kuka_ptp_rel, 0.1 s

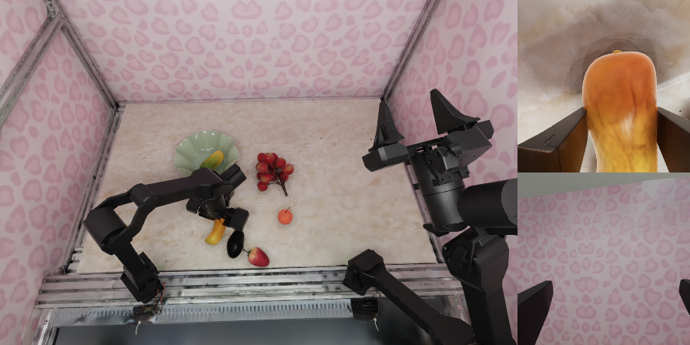R joints -28 33 76 -20 12 -5, 157 -263 570, 90 23 38, 25 -97 0, 86. L joints 3 97 57 -49 0 -22, 193 101 33, 0 -1 -100, -41 -91 1, 36. Camera -170 -14 901, 53 -1 -85, -3 -100 0

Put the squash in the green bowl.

L: PTP_REL {A1 0.16, A2 -0.23, A3 0.42, A4 -0.60, A5 -0.04, A6 0.17}
L: GRIP(24.4)
